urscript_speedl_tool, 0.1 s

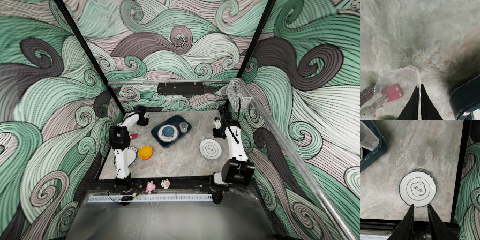R 270 687 436, -3 95 32, 100 0 10, 27. L -352 809 638, -11 94 31, 99 11 3, 5. Camera 894, -1 76 65, 100 1 0

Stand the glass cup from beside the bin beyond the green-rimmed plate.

speedl(in_tool([0.000, 0.000, 0.000, 0.00, 0.00, 0.00]), a=5) # right
rq_move(179) # right
speedl(in_tool([0.000, 0.000, 0.000, 0.00, -0.02, 0.00]), a=5) # left
rq_move(255) # left
